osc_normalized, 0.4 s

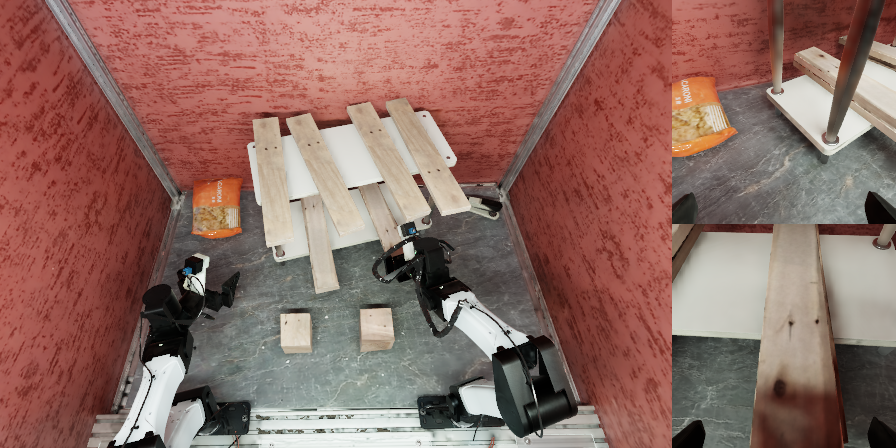R 376 -194 142, 78 23 -58, 28 -96 0, 92. L 313 278 189, 89 -37 -27, -38 -93 1, 92. Camera -99 -18 1005, 56 0 -83, -3 -100 -2

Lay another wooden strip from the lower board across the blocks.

[0.136, 0.034, -0.030, -0.002, 0.004, -0.006, -1.00, 0.000, 0.000, 0.000, 0.000, 0.000, 0.000, -0.99]
